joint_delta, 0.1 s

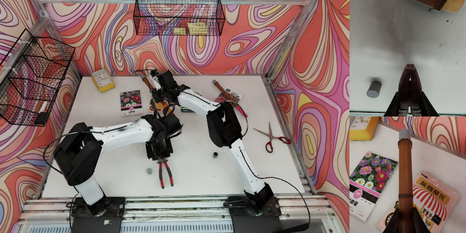R joints 38 145 123 -20 -1 4, 528 103 91, 60 48 -65, 58 -81 -6, 19. L joints -50 98 65 -55 3 -62, 190 63 62, -2 -7 -100, 23 -97 6, 25. Camera -144 14 854, 57 -1 -82, -1 -100 1

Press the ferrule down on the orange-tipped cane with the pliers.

R498554555468589540481 L509526483518466465475
